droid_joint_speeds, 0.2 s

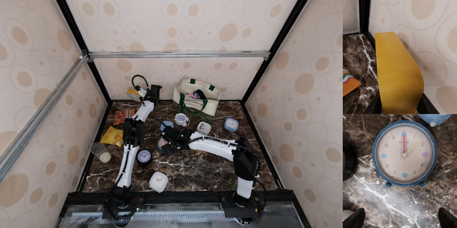R joints 59 110 87 -49 9 28, 251 51 108, 29 19 -94, 48 -88 -2, 93. L joints -14 149 137 -25 -48 -53, 656 265 154, 69 59 -41, 72 -60 35, 44. Camera -123 68 882, 64 -2 -77, -1 -100 1

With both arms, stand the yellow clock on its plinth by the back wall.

[-0.01, 0.01, 0.01, -0.01, -0.01, -0.01, 0.00, 0.05, 0.59, 0.36, 0.27, -0.43, 0.90, 1.00]
